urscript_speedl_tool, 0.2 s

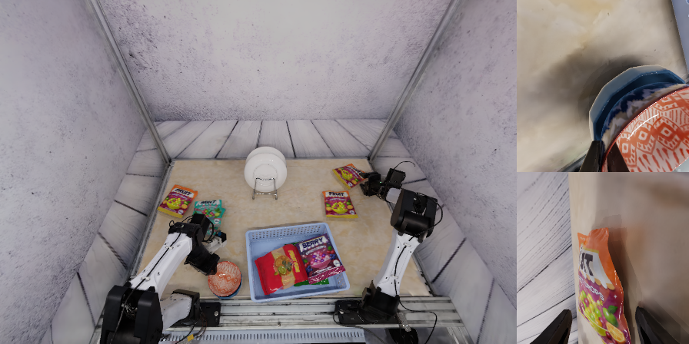R 525 866 702, -26 51 82, 13 86 -50, 56. L -171 831 250, 27 95 -16, 83 -31 -47, 5. Camera 900, 0 75 66, 100 1 0

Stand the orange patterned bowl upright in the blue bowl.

speedl(in_tool([-0.002, -0.036, 0.066, 0.00, 0.00, 0.00]), a=5) # right
rq_move(90) # right
speedl(in_tool([0.000, -0.001, 0.002, 0.03, -0.01, -0.02]), a=5) # left
rq_move(202) # left
